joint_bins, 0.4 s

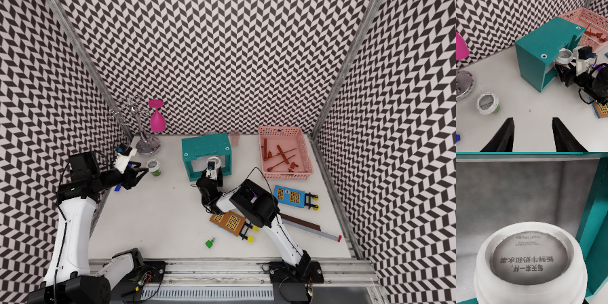R joints 52 131 69 48 55 12, 434 26 82, 99 -6 -15, -7 -100 -1, 51. L joints 18 60 65 -48 43 34, 296 278 287, 71 -49 -50, -57 -82 0, 38. Camera -119 -55 878, 64 1 -77, 0 -100 -1

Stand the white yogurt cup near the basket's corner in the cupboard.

118 148 142 154 120 111 132 128 128 128 128 128 128 106
